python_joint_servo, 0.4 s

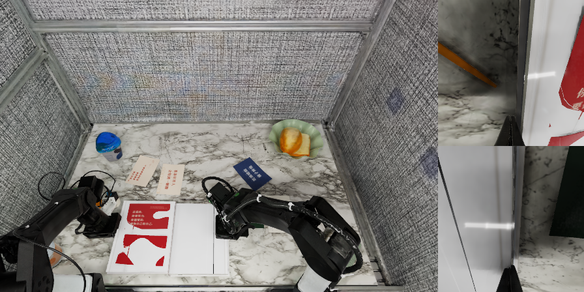R joints 46 96 55 -42 -8 46, 193 -78 29, -1 16 -99, 0 -99 -16, 0. L joints 7 79 42 -55 9 6, 194 299 43, -1 -16 -99, 1 -99 16, 0. Camera -124 -53 888, 64 0 -77, 0 -100 0
right.servo_j([0.798, 1.682, 0.957, -0.739, -0.132, 0.801])
right.gripper.move(0.000)
left.servo_j([0.114, 1.379, 0.725, -0.953, 0.158, 0.105])
left.gripper.move(0.000)

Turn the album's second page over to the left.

right.servo_j([0.802, 1.686, 0.966, -0.733, -0.137, 0.793])
left.servo_j([0.114, 1.380, 0.725, -0.952, 0.155, 0.104])
